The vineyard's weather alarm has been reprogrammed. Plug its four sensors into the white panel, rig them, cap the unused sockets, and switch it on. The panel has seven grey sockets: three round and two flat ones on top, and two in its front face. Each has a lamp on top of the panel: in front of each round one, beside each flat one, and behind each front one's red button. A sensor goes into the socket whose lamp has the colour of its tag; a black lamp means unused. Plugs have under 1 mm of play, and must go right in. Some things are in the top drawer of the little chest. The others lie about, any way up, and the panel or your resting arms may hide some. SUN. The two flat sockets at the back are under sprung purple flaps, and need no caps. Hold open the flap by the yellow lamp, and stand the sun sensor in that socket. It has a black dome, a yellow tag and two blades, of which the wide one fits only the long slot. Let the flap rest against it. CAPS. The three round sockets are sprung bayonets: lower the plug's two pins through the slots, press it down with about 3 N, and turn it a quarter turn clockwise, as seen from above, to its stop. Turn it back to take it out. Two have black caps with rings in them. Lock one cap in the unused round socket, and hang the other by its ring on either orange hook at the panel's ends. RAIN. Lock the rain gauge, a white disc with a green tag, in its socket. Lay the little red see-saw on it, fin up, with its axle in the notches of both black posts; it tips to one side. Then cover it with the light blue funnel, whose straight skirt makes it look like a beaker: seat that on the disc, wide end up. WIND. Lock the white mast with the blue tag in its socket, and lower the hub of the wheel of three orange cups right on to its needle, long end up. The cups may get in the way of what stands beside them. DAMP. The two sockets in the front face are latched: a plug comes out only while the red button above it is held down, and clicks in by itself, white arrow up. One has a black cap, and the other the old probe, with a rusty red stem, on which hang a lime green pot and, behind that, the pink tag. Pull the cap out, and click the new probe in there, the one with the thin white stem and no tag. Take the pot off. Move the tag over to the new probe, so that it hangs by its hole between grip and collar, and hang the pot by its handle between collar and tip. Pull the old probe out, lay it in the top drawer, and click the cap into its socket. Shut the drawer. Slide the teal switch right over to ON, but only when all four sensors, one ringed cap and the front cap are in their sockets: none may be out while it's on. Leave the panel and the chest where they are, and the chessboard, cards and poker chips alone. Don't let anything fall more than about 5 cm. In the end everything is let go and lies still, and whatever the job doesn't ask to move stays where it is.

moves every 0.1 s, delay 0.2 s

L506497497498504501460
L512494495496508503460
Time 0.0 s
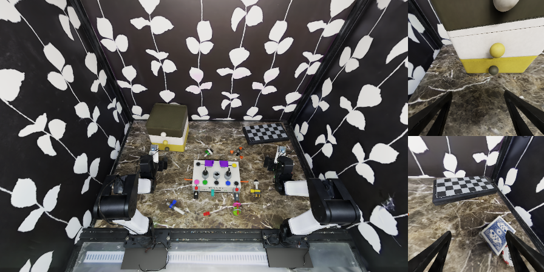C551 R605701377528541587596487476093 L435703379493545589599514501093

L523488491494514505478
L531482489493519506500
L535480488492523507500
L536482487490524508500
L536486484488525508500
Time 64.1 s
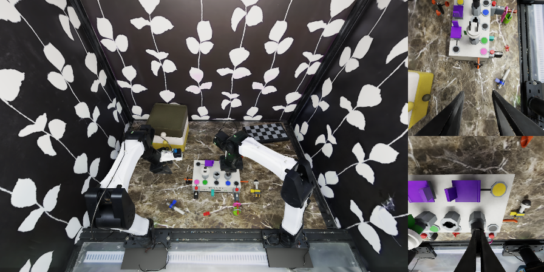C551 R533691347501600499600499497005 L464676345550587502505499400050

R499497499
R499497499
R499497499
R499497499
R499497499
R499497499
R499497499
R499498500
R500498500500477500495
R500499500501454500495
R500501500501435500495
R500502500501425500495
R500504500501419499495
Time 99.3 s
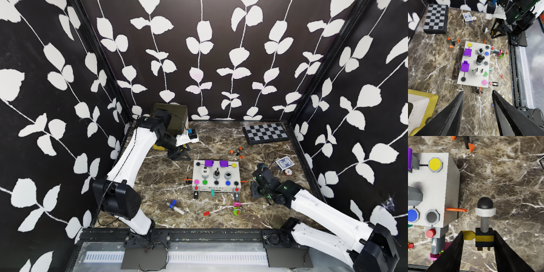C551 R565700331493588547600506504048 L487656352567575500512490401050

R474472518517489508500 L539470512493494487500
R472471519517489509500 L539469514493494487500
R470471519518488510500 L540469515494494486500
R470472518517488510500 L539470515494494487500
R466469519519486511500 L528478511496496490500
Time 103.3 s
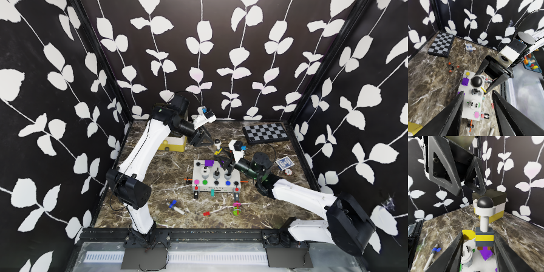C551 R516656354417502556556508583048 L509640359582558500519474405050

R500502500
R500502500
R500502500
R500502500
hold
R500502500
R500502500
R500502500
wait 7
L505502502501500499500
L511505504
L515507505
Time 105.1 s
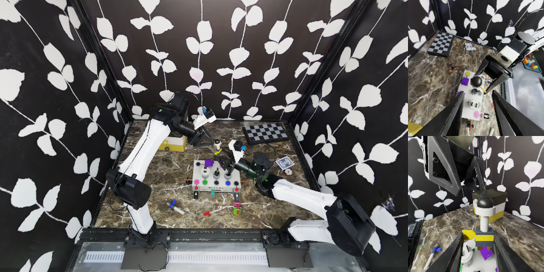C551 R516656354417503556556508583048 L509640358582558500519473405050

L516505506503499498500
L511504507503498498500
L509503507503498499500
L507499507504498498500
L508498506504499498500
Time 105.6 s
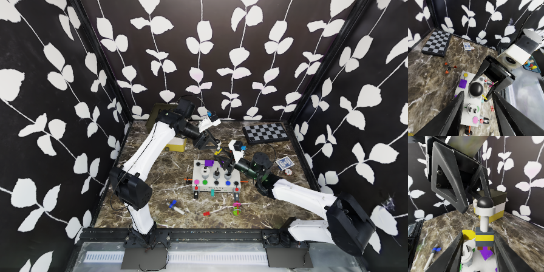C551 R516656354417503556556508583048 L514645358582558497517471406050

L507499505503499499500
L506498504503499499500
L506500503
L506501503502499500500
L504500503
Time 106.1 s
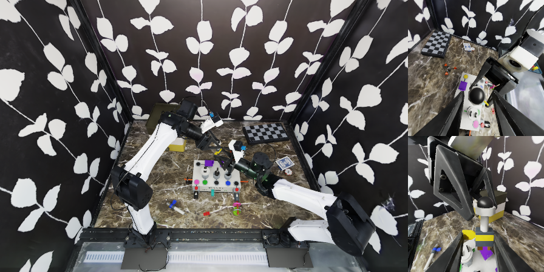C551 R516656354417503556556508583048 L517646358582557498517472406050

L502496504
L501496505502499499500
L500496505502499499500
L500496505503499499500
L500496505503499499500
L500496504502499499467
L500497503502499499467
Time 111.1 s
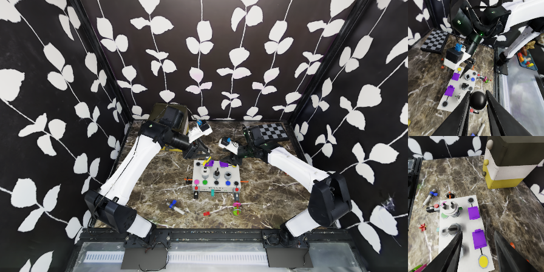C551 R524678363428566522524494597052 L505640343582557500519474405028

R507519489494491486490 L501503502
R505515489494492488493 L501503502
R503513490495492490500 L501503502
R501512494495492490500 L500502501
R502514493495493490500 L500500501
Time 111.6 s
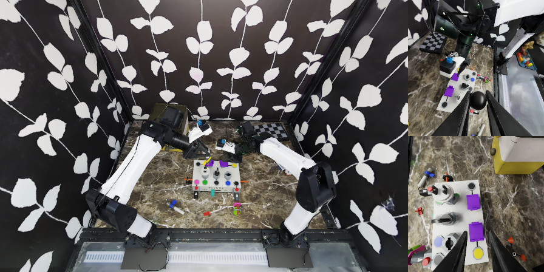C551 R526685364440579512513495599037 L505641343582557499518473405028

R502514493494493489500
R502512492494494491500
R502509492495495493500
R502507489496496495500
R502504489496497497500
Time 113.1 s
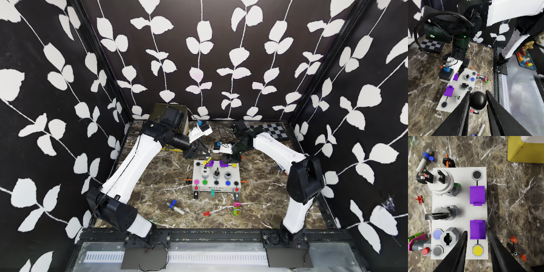C551 R527689363451587502504500600036 L505641344582557499518473405028

R494506502501500501500
R489510504502500502500
R488512505502500502500
R490515503
R494516501
R495515500
R496514500
R496513500
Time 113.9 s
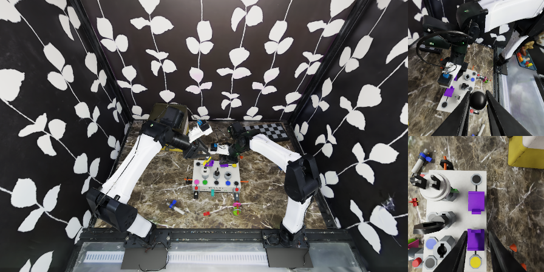C551 R523692364450587504502497600036 L505641344582557499518473405028

R498513498498502500500
R498514497
R499513497498502499500
R500511497
R501508498
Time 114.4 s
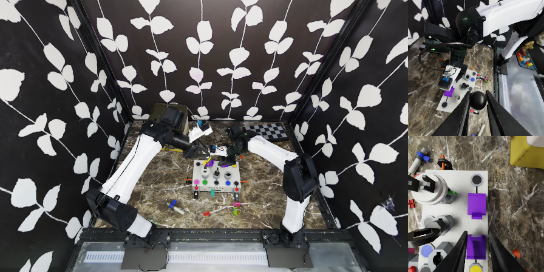C551 R521695364450586503502497600036 L505641344582557499518473405028

R502507499
R503507499
R503507499
R502505499
R502503500499501499495
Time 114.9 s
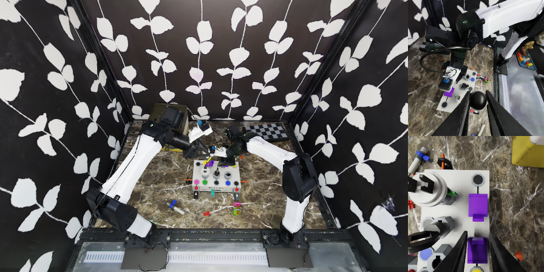C551 R521697363450586503502498600036 L505641344582557499518473405028

R501501501500501500495
R501501501500500499494
R501501501500500499494
R501500501500500499494
R501499501500500500494
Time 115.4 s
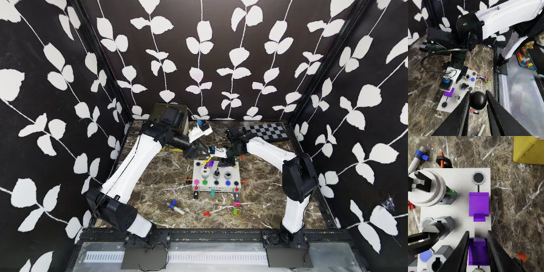C551 R521698363450587502503499600029 L505641344582557499518473405028

R501498501500500500494
R501498501500500500494
R501499500500500500494
R500498500500500500494
R500498499500500500494
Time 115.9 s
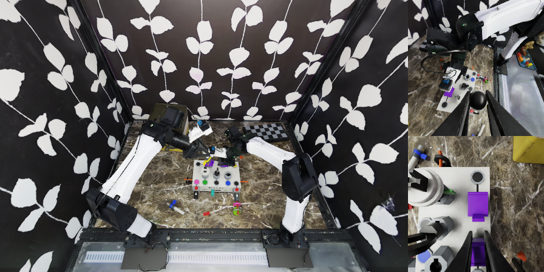C551 R521698364451587503504498600019 L505641344582557499518473405028

R500498500500500500495
R500498500500500500495
R500498500500500500507
hold
hold
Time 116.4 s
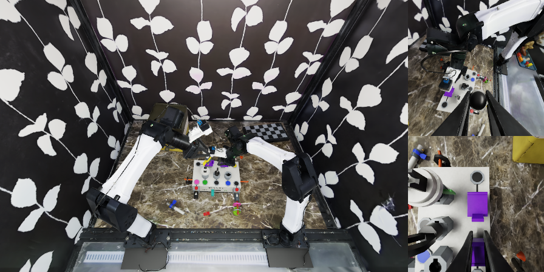C551 R521698364451587503504498600018 L505641344582557499518473405028

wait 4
R504492500500500507500
R507485500501500514500
R510479499501499520500
R515476498502499524500
R520475498502500524500
R525476498502501523500
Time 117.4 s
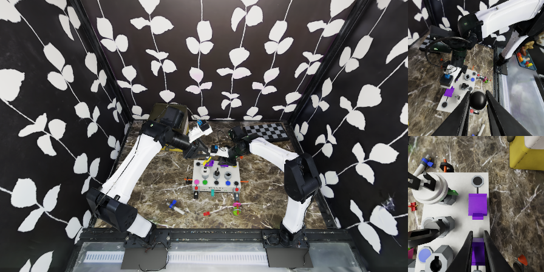C551 R522696364441580502503500600018 L505641344582557499518473405028

R530480498502501522500
R532487498502501521500
R531494498502502519500
R529500498501502516500
R526503498501503513500
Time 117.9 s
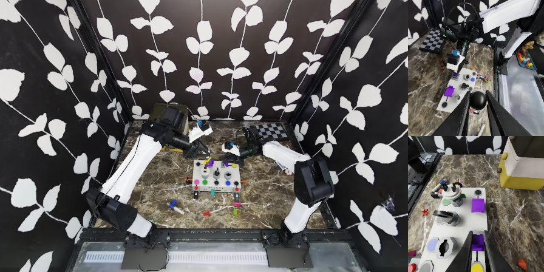C551 R527689363418557501501499600018 L505641344582557499518473405028

R522505498500503507500
R521508498499504505500
R521510498499504504500
R522511498499504505500
R522513498498504505500
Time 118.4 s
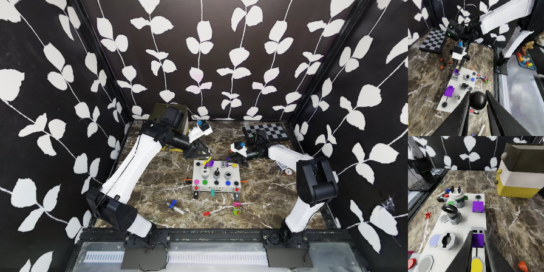C551 R532687363409541501500498600018 L505641344582557499518473405028

R522514499498504505500
R518514499497504503500
R516513499496504501500
R514513499495504500500
R514513499495504499500
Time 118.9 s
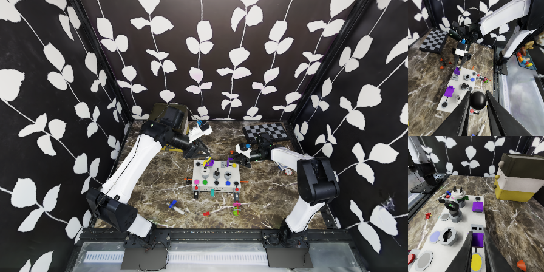C551 R534687363406533502500495600018 L505641344582557499518473405028

R513513499495504499500
R513513499496504499500
R513513499495504499500
R513513499495504499500
R513513499495504499500
R513513499496504499500 L506506505501497502490
R513513499496504499500 L512511510502493504490
R513513499495504499500 L521518518503489507490
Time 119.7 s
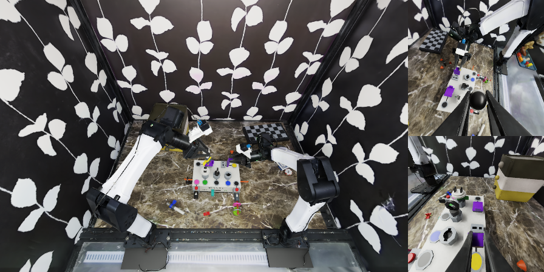C551 R535687363405532501500495600018 L505641344582557500518473405028

R513513499495504498500 L526526524504485510490
R513513499495504498500 L521522523504486509490
R513513499495504498500 L521525529504483509490
R512513499495504498500 L522527532505481510490
R512513499495504498500 L519524527504484508490
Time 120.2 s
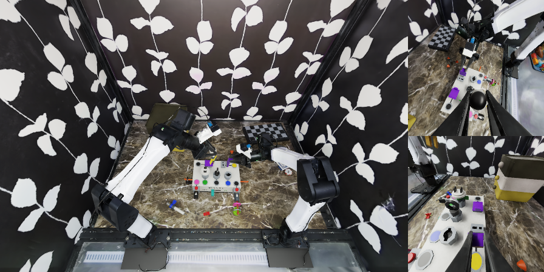C551 R535687363405532501500495600018 L513646349576564511531480407028

R512513499495504498500 L520528527504483508490
R512513499495504498500 L519530528505482508490
R512513499495504498500 L517526525505484507490
R512513499495504498500 L517531520505485506490
R512513499495504498500 L515535519506484504490
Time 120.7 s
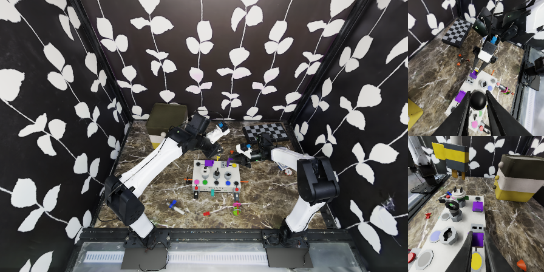C551 R535687363405532501500495600018 L521656357565571527548488413028

R512513499495504498500 L513535517506486503490
R512513499495504498500 L513534515506487501490
R512513499495504498500 L512528515507489499490
R512513499495504498500 L510523512507490499490
R512513499495504498500 L510518510506492498490
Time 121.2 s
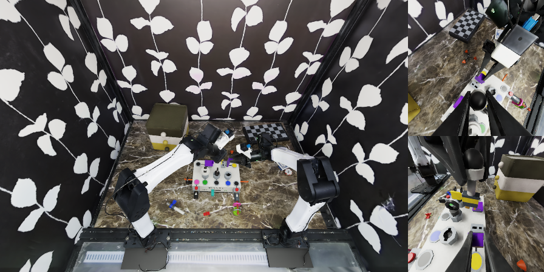C551 R535687363405532502500495600018 L526669361555574538561495421028

R512513499495504498500 L509515509506493498490
R512513499495504498500 L508513507505494498490
R512513499495504498500 L506510505504496499490
R512513499495504498500 L505510503503497499490
R512513499495504498500 L504511502502498500490
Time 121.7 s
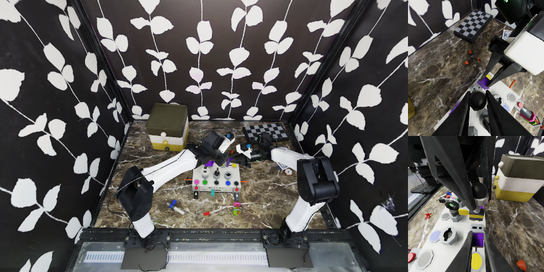C551 R535687363405532502500495600018 L528676364553572545566498425028

R512513499495504498500 L503514501
R512513499495504498500 L503515500
R512513499495504498500 L503514499
R512513499495504498500 L503511499
R512513499495504498500 L503508499
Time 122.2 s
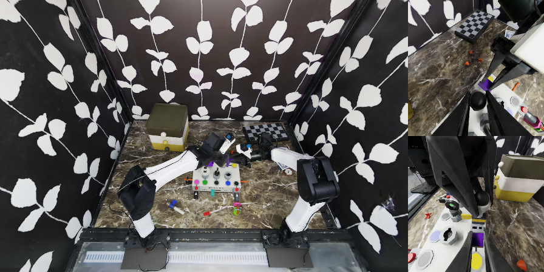C551 R535687363405532502500495600018 L529678365552571547567499426028

R512513499495504498500 L502506499
R512513499495504498500 L502507499
R512513499495504498500 L501506499
R512513499495504498500 L501504500
R512513499495504498500
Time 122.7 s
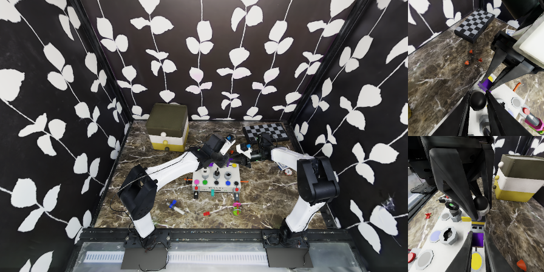C551 R535687363405532502500495600018 L529680364552571547567499426028

R512513499495504498500
R512513499495504498500
R512513499495504498500
R512513499495504498500
R512513499495504498500 L499502500500499500490
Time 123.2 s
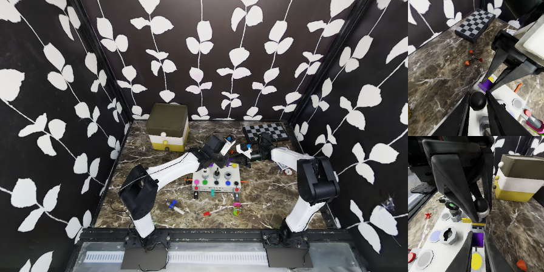C551 R535687363405532502500495600018 L530680365552571548568500427028

R512513499495504498500 L498503500
R512513499495504498500 L497504500
R512513499495504498500 L497503500
R512513499495504498500
R512513499495504498500 L499497501
R512513499495504498500 L499497501
R512513499495504498500 L499497501
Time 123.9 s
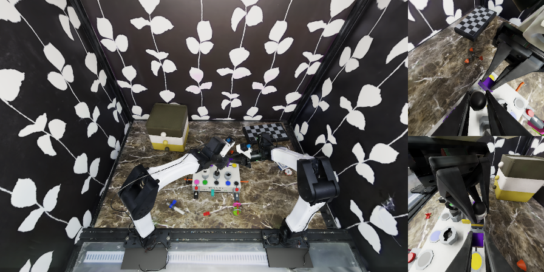C551 R535687363405532502500495600018 L529683364551571548568500427028

R512513499495504498500 L499497501
R512513499495504498500 L499497501
R512513499495504498500 L499497501
R512513499496504498500 L499497501
R512513499495504498500 L499497500
R512513499495504498500 L500497500
R512513499495504498500 L500497500
R512513499495504498500 L500497500
R512513499495504498500 L500497500
R512513499495504498500 L500497500
R512513499495504498500 L500497500
R512513499496504498500 L500497500
R512513499495504498500 L500497500
R512513499495504498500 L500497500
R512513499495504498500 L499497500
R512513499495504498500 L500498500
R512513499495504498500
R512513499495504498500
R512513499495504498500 L500502500
R512513499495504498500 L500503500
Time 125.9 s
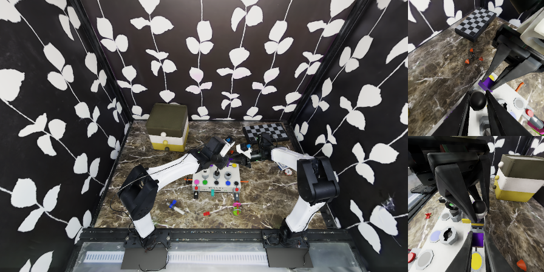C551 R535687363405532502500495600018 L529682364552571548568500427028

R512513499495504498500 L500505500
R512513499495504498500 L500506500
R512513499495504498500 L500509500
R512513499495504498500 L501510500
R512513499496504498500 L501509500
R512513499496504498500 L500511500
R512513499495504498500 L500514500
R512513499495504498500 L500513500
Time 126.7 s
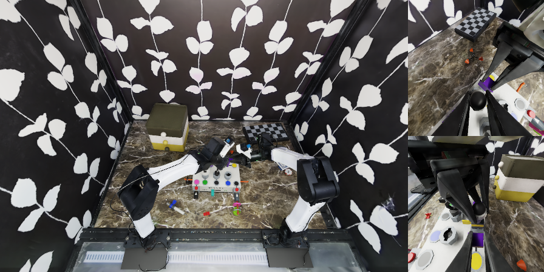C551 R535687363405532502500495600018 L529683364552570549568500427028

R512513499495504498500 L500512500
R512513499495504498500 L501510500
R512513499495504498500 L501509500
R512513499495504498500 L500509500
R512513499495504498500 L500509500
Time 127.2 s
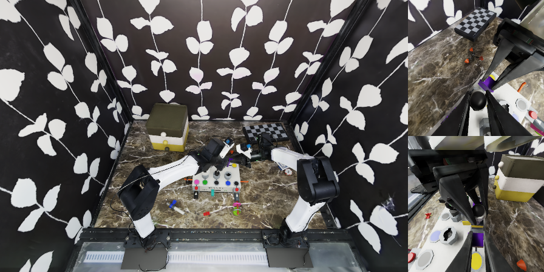C551 R535687363405532502500495600018 L529684364552570549568500427028

R512513499496504498500 L500509500
R512513499496504498500 L500508500
R512513499495504498500 L501508500
R512513499496504498500 L500507500
R512513499495504498500 L500506500
R512513499495504498500 L500504499
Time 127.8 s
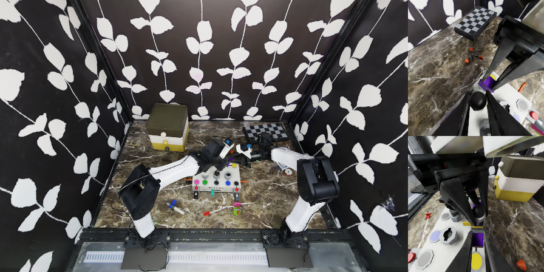C551 R535687363405532502500495600018 L529685364552570549568500427028

R512513499495504498500 L500503499
R512513499496504498500 L500503499
R512513499495504498500 L500503499
R512513499495504498500 L500503500
R512513499496504498500 L500503499
R512513499496504498500 L500503499
R512513499495504498500 L499503500
R512513499495504498500 L499503500
R512513499496504498500 L500500500
R512513499496504498500 L500500500500500500490
R512513499496504498500
R512513499496504498500
R512513499495504498516 L500500500500500500518
R512513499496504498516 L500500500500500500518
R510512498496503499510 L500499500500500500513
R502509496 L499496499
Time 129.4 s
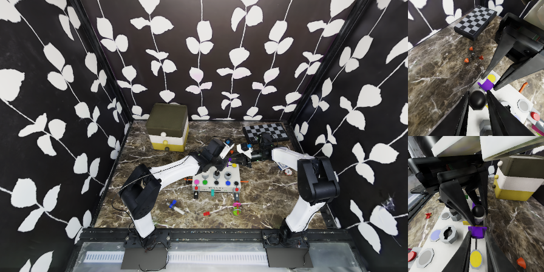C551 R537688364406533503502497600028 L529686364552570549568500427038

R498505497 L499497499
R497502499 L499497499
R505499497 L494493494500500500500
R513495496 L489489489499500501500
R518492498 L483479484
